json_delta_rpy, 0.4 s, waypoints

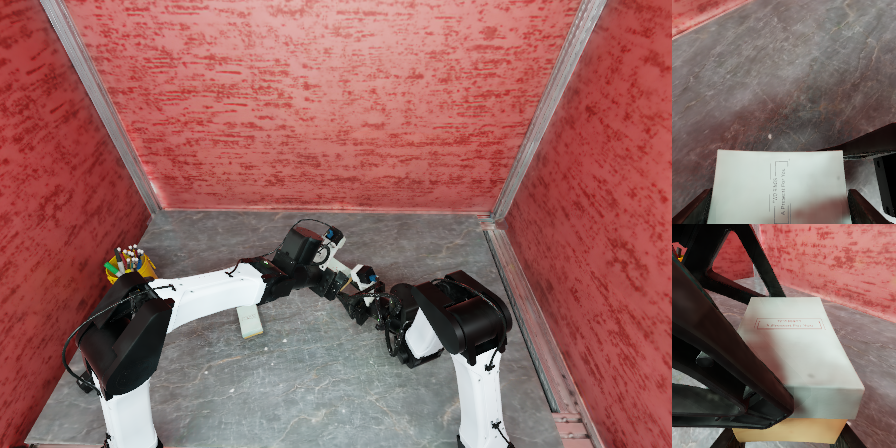R 388 -63 82, 63 76 -13, 77 -64 1, 45. L 400 -30 132, 58 -48 -66, -64 -77 -1, 79. Camera -117 -52 815, 71 1 -71, 2 -100 0

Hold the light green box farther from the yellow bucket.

{"right": {"position": {"x": -0.5, "y": -0.4, "z": -2.1}, "rotation": {"roll": -0.5, "pitch": 0.8, "yaw": -0.4}, "grip": 0.43}, "left": {"position": {"x": 0.5, "y": -0.4, "z": 5.1}, "rotation": {"roll": 0.2, "pitch": 0.3, "yaw": -0.3}, "grip": 0.79}}
